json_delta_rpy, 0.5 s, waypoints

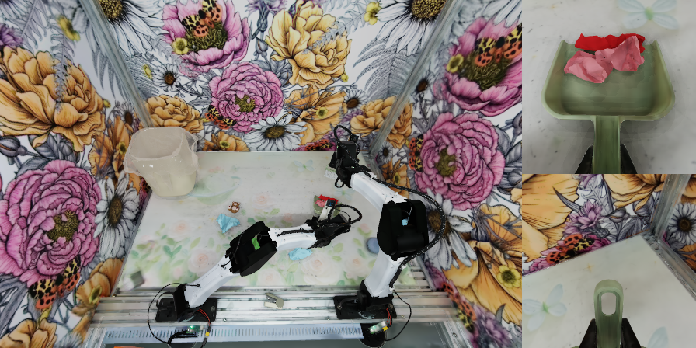R 532 -311 191, 80 -33 -50, -40 -92 -4, 18. L 317 -218 31, 70 -29 -66, -38 -92 0, 19. Camera -125 56 884, 64 -1 -77, -1 -100 0

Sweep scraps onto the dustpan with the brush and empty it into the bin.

{"right": {"position": {"x": -1.6, "y": 2.0, "z": -33.3}, "rotation": {"roll": -0.9, "pitch": 4.8, "yaw": 0.8}, "grip": 0.00}, "left": {"position": {"x": -0.9, "y": 2.0, "z": -2.1}, "rotation": {"roll": 0.9, "pitch": 0.8, "yaw": -0.5}, "grip": 0.00}}
